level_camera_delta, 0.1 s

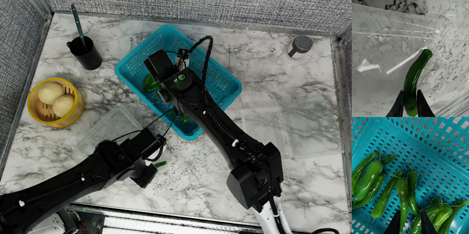R 6 686 304, 6 90 43, 98 3 -19, 26. L -91 736 33, 24 97 -11, 77 -25 -59, 18. Camera 756, 0 96 29, 100 0 0

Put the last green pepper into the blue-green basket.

R503518496496500495501 L500500501499500502497
